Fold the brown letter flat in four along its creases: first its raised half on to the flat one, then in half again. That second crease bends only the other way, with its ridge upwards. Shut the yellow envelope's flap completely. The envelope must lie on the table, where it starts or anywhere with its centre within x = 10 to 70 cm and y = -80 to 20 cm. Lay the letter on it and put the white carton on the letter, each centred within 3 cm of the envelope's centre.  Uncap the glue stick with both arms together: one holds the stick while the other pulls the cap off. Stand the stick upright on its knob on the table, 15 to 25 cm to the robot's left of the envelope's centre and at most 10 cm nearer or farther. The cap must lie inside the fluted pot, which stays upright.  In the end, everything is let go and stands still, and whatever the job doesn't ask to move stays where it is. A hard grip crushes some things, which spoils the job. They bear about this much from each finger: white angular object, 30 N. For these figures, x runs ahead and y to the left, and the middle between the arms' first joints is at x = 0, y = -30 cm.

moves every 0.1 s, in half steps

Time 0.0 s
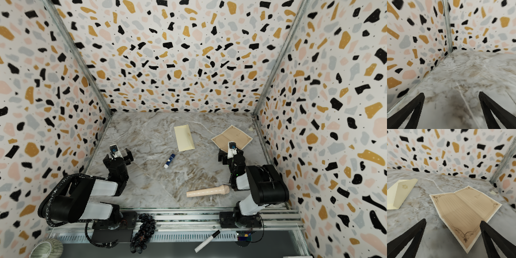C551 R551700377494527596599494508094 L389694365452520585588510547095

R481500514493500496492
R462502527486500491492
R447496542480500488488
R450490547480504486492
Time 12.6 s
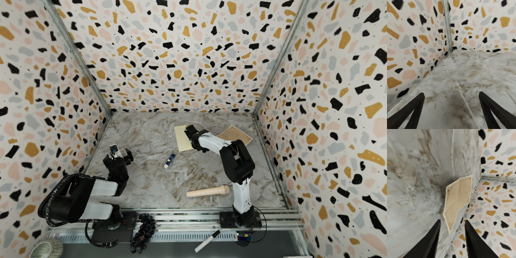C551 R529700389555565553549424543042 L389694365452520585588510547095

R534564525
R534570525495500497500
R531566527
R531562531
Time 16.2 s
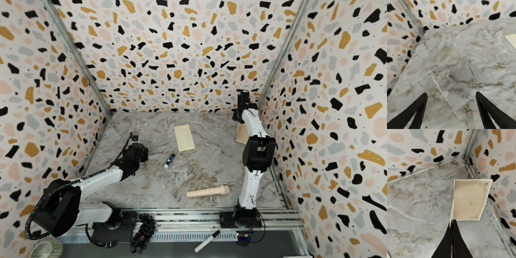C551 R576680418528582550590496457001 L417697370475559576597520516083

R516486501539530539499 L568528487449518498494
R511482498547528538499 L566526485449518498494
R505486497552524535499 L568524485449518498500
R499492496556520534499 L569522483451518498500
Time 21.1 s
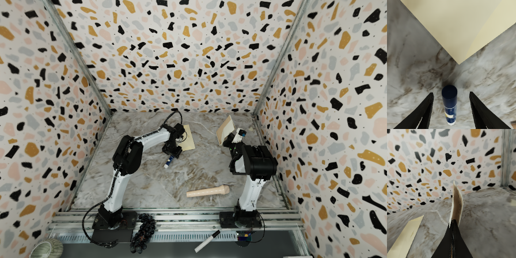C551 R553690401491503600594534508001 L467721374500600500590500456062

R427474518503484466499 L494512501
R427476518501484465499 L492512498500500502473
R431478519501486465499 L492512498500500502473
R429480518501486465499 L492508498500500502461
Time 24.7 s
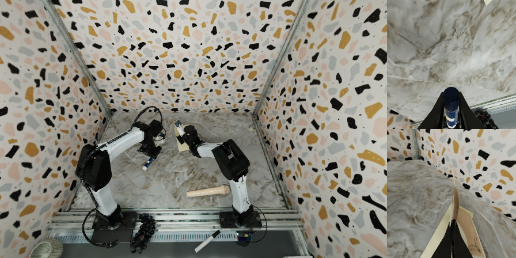C551 R476693407451534580579479557001 L442700360499600501589501454024

R505524495469524553499
R509522496468522555499
R513522498468522555499
R514524501469522553499
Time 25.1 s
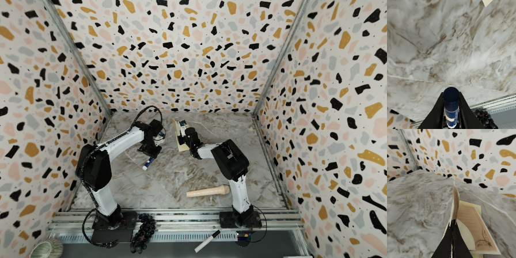C551 R477696406451534581587506550001 L442699360499600501589501454024

R514522501469522553499
R518522504468522555499
R520522504468522555499
R519522506468520555499
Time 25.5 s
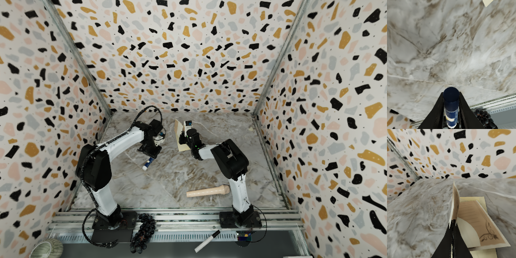C551 R479698406452533581587532538001 L442699361499600501589501455024

R518522504469520553499
R516520503469520553499
R516520501469520553499
R514522501469518553499
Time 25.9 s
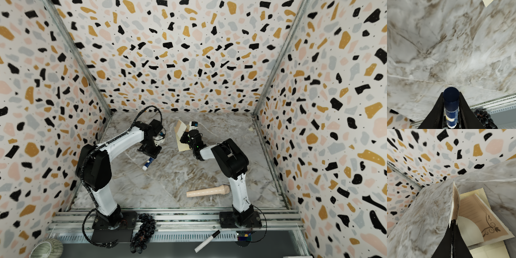C551 R482700407453533582579556523001 L442699361499600501589501455024

R514524501469518553499
R514526501469520553499
R512524500469520553499
R513522498469520553499
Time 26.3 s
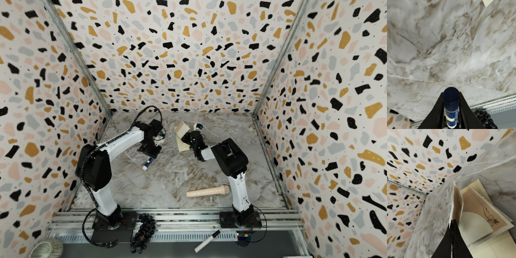C551 R484703407453533582565576507001 L442699361499600501589501455024

R513522498469520553499
R513524498469518553499
R508520500476514540499
R507520497476514538499
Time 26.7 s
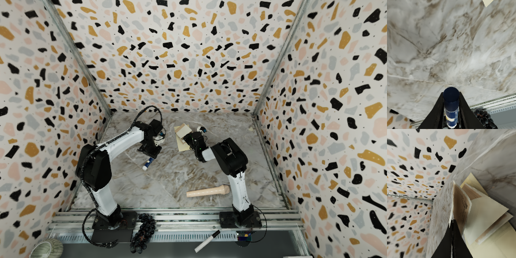C551 R486706407453533582547588492001 L442699361499600501589501455024

R507520497478514540499
R505518497481512533499
R507522495478514536499
R507522495476514538499
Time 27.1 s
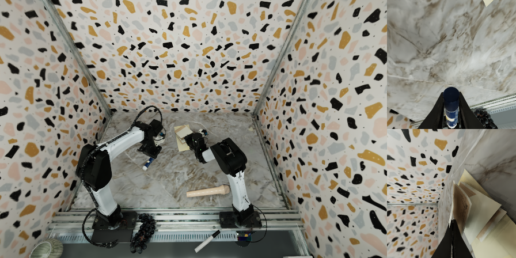C551 R487708407453533582532593481001 L442700361499600501589501455024

R505518497479512532499
R504514499485508522499
R504512499491506513499
R504510499494504507499
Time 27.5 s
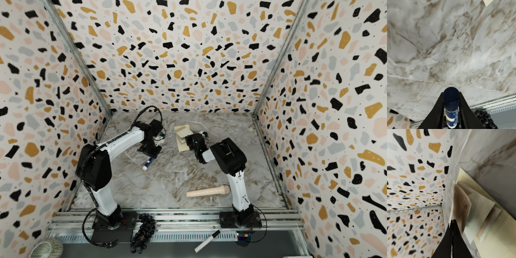C551 R487708406453532582521595475001 L442700361499600501589501455024

R504510499495502505499
R504512499495502503499
R502510498
R502508498
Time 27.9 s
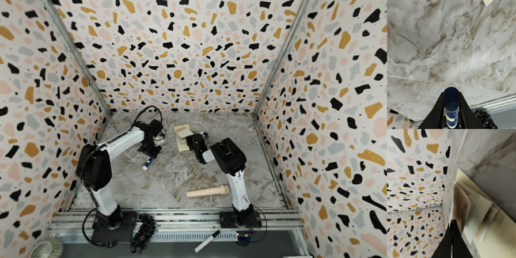C551 R487709406453533582519594473001 L442700361499600501589501455024

hold
hold
hold
hold
R500496500500500500514 L514498511503510486490
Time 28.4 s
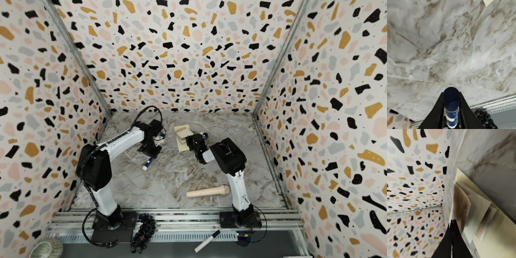C551 R487710406453533582519594473002 L442700361500600501589501455024

R500490500500500500511 L526494522506518473490
R500490500500500500507 L540492533508526461490
R500490500 L550488537509530455490
R509486486 L560486537512534451490
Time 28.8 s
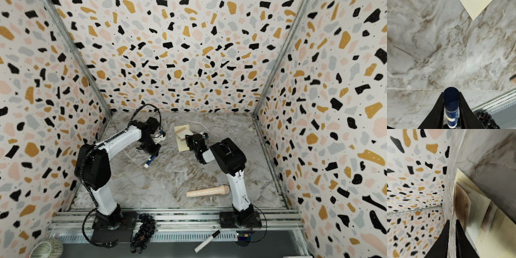C551 R487710406453533582519594473012 L444699365514599502585489448024

R516480471 L564486537513536447490
R526460452500500500504 L566484538513536446490
R529426449505500503500 L565482540513536446490
R509410445516494501509 L567478540515538444490
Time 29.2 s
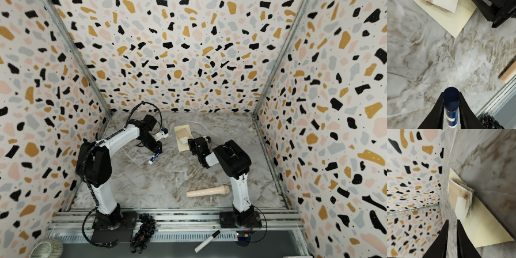C551 R492709398454537581521593470016 L451699370535594502573473437024

R491420443521488496507 L569476541516538442490
R471450441524482491508 L570474539516538442490
R455466440526478485505 L568472536518538442490
R447466440529476486506 L569468534518538440490
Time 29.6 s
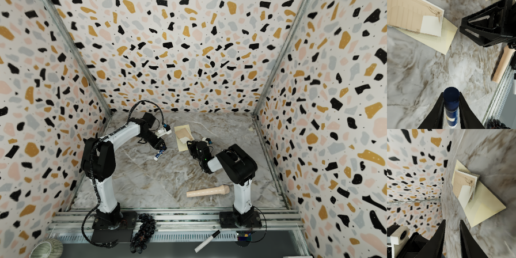C551 R490706388449534579528593477026 L458699376555583499557461427024

R448456445535478487500 L567466534518538440490
R452448447537478487506 L554466523516530452490
R453446450539480488500 L540470512513520466490
R453444450539480488506 L529472500509514475490
